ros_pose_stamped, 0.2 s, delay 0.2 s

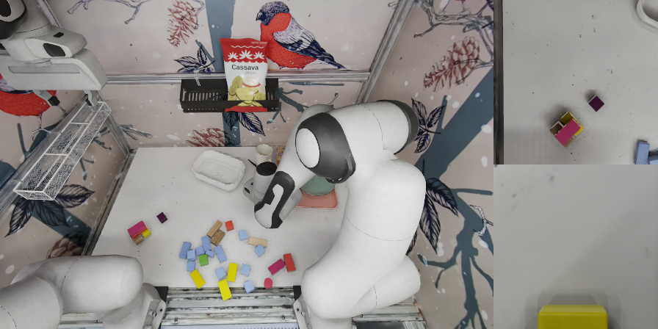R 346 -126 30, 0 0 -100, 71 71 0, 42. L 339 353 578, -3 0 -100, -1 -100 0, 78. Camera -120 -58 881, 65 0 -76, -1 -100 0
right_pose: {position: {x: 0.3457, y: -0.1258, z: 0.0299}, orientation: {x: 0.382, y: 0.924, z: -0.001, w: 0.001}}
right_gripper: {position: 0.0418}
left_pose: {position: {x: 0.3394, y: 0.3528, z: 0.5782}, orientation: {x: -1.000, y: 0.007, z: 0.013, w: 0.001}}
left_gripper: {position: 0.0777}

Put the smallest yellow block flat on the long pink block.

right_pose: {position: {x: 0.3459, y: -0.1258, z: 0.0180}, orientation: {x: 0.383, y: 0.924, z: -0.001, w: 0.001}}
right_gripper: {position: 0.0433}
left_pose: {position: {x: 0.3391, y: 0.3527, z: 0.5782}, orientation: {x: -1.000, y: 0.007, z: 0.013, w: 0.001}}
left_gripper: {position: 0.0780}
